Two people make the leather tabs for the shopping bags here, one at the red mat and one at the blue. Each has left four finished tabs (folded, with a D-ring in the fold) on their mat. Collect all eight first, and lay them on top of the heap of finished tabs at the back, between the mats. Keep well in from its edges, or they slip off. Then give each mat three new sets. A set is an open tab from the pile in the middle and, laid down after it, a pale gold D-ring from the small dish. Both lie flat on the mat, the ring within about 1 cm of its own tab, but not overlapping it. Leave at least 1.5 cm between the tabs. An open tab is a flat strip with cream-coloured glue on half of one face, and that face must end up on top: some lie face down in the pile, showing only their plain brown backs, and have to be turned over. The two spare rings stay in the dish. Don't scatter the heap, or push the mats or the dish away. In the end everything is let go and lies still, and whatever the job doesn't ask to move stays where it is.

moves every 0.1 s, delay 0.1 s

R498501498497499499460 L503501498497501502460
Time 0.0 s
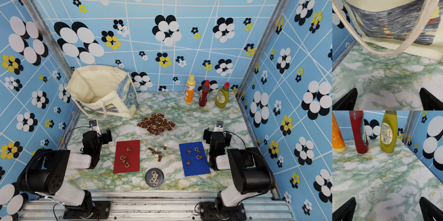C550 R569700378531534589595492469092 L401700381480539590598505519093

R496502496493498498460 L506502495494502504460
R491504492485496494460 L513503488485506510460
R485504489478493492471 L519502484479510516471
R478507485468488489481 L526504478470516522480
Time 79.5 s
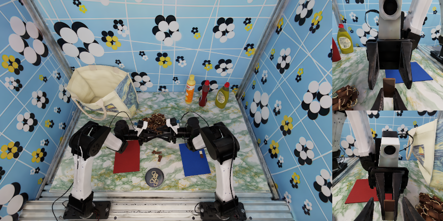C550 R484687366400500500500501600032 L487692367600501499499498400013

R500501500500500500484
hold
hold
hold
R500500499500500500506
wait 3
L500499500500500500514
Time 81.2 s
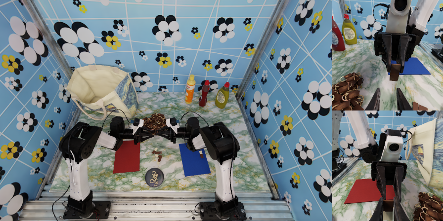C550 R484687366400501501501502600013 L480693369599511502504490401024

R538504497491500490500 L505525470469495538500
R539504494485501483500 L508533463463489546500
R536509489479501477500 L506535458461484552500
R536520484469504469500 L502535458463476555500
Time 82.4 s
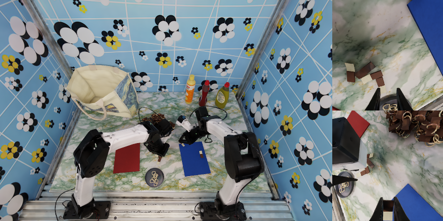C550 R517704361441581504564543564013 L491712346517599499587484452024

R551521478481540455500 L483513489498486518500
R545516485489536462500 L485511492499492511500
R540516487493532467500 L490508494499496507500
R532517489496525475500 L493505494499498505500
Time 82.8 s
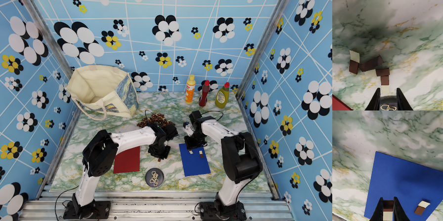C550 R529712355480598501594519530013 L489716345503600499594497465024

R525520489496518481500 L494504493499499505500
R518520491496512488500 L494504493499500504500
R512517494497507492500 L494504493499500504500
R508512495499504495500 L494503493499501504500
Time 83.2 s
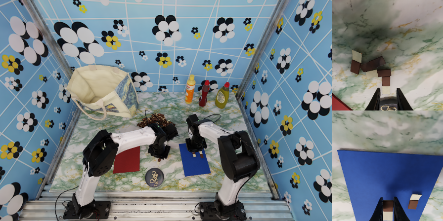C550 R534718353496600500599504513013 L488716345502600500594498467024

R506509496499503497500 L495503493498501504500
R505507495499502498500 L495503493498501503500
R505505495498501498500 L496503495
R505504495497501498500 L497502498
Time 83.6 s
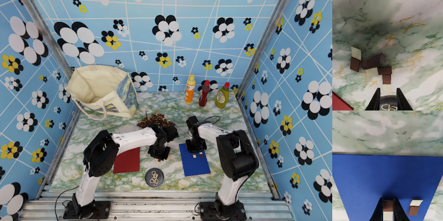C550 R535720354497600501599503511013 L487717344500600499594500467024

R505503494497501498500 L498501499
R505502494497501498500
R505501494498501498500
R505501494497501498500
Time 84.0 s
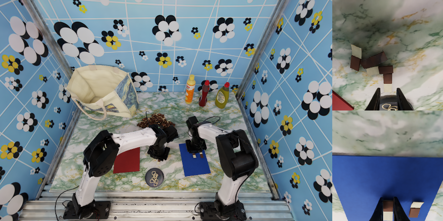C550 R535721354497600501599502511013 L487717343499600498594501467024

R505501494497501498500
R504501495498501498500
R503501496
R502501497
R502500498
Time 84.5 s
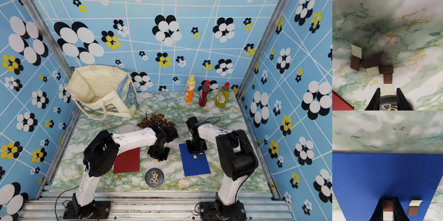C550 R536721353499600500599501511013 L487717343499600498594501467024

hold
hold
hold
hold
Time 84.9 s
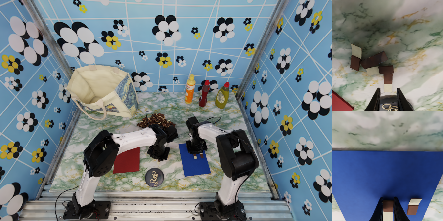C550 R536721352499600499599501510013 L487717343499600498594501467024

R500500500500500500514 L500501501
R500499500500500500511 L499503502
R500492500500500500506 L499507502
R500485500 L500510502501499500500
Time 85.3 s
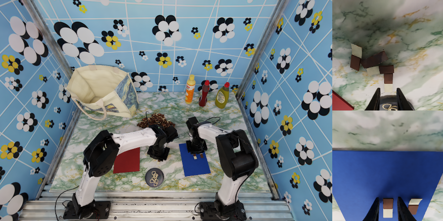C550 R536721352500600499599501510024 L486717343498600498594501467024

R499476501 L502513503
R498467505 L502514504
R498468508504500502500 L503513504
R498474507504500502500 L503510504
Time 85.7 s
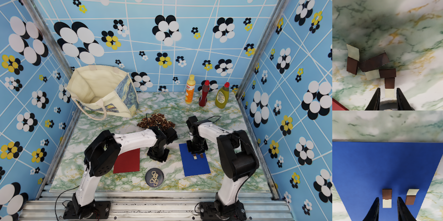C550 R536717351500600496599500510024 L486721342497600498594502467024

R499484504 L503506504
R498488504 L503504504
R497489506503499501500 L502503503
R497489507503499501500 L502503503
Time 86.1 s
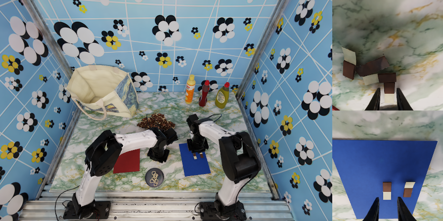C550 R537715350501600496599500510024 L486722343498600498594501467024

R497489508504499502500 L501503503
R497489508504500502500 L501502503
R497491507504500501500 L501502502
R497493505503500501500 L501502502
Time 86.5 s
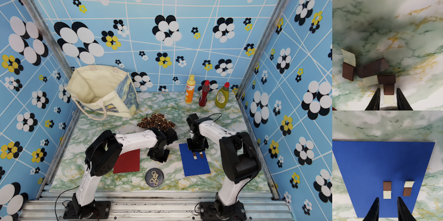C550 R536713351500600497599500510024 L486722343498600499594501467024

R498496503
hold
hold
hold
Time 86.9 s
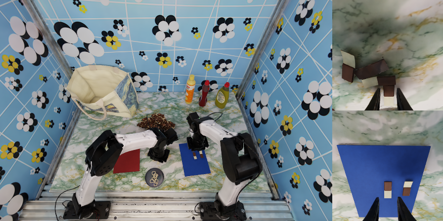C550 R536712352500600499599501510024 L486723343498600499594501467024

L500500501500500500486
L500500501500500500486
L499500500499500500492
hold
